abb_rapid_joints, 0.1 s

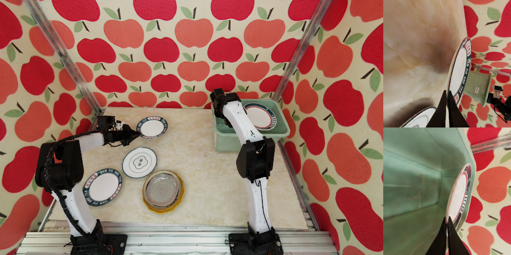R joints 14 131 130 -79 53 -8, 486 -315 200, 30 -75 -59, 13 -58 80, 4. L joints 6 118 75 -7 43 -51, 496 234 69, 52 -64 -56, 37 -43 83, 5. Camera -54 -55 793, 63 0 -77, 0 -100 0
T_ROB_R: MoveAbsJ [14.4,130.6,130.4,-78.9,52.8,-7.8], vmax, fine, tool0;
T_ROB_R: g_MoveTo 4.0;
T_ROB_L: MoveAbsJ [5.9,117.7,74.6,-7.3,43.3,-50.6], vmax, fine, tool0;
T_ROB_L: g_MoveTo 4.5;

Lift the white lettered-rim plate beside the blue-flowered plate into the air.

T_ROB_R: MoveAbsJ [11.9,132.4,123.3,-72.0,43.7,-12.3], vmax, fine, tool0;
T_ROB_R: g_MoveTo 0.0;
T_ROB_L: MoveAbsJ [4.4,113.8,75.1,-12.6,46.1,-48.1], vmax, fine, tool0;
T_ROB_L: g_MoveTo 0.0;
